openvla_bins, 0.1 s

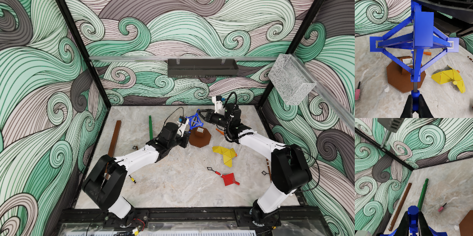R 117 -31 856, -77 -34 54, 51 19 84, 12. L 57 85 856, 62 -18 76, 77 32 -55, 10. Camera 876, 1 -65 -76

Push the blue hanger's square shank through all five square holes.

129 128 128 128 128 128 0 129 127 128 128 129 128 0
